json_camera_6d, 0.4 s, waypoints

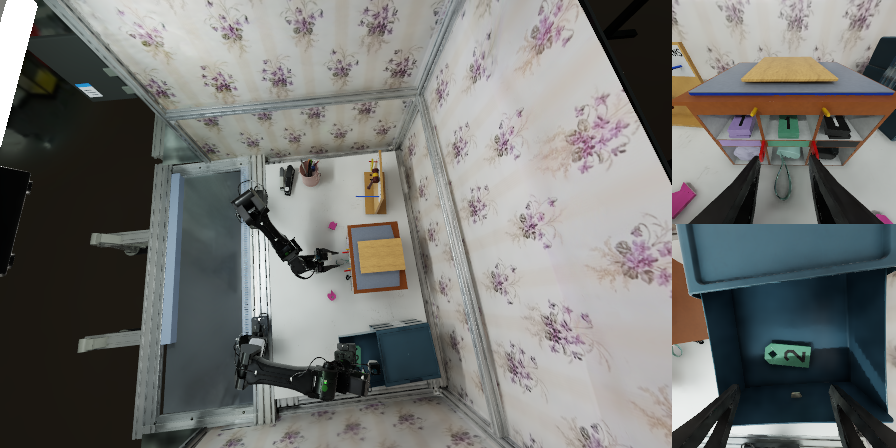R 57 484 949, 34 19 92, 5 98 -22, 87. L 1 152 1146, 97 -4 24, 11 96 -28, 48. Camera 1279, 0 -27 -96
{"right": {"position": [0.057, 0.484, 0.949], "rotation": [0.938, -0.118, -0.327, 0.047, 0.975, -0.217], "gripper": 0.087}, "left": {"position": [0.001, 0.152, 1.146], "rotation": [0.217, -0.293, -0.931, 0.106, 0.955, -0.275], "gripper": 0.048}}

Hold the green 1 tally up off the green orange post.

{"right": {"position": [0.065, 0.488, 0.973], "rotation": [0.979, -0.031, -0.203, -0.020, 0.970, -0.241], "gripper": 0.088}, "left": {"position": [0.003, 0.158, 1.151], "rotation": [0.231, -0.280, -0.932, 0.096, 0.960, -0.265], "gripper": 0.048}}
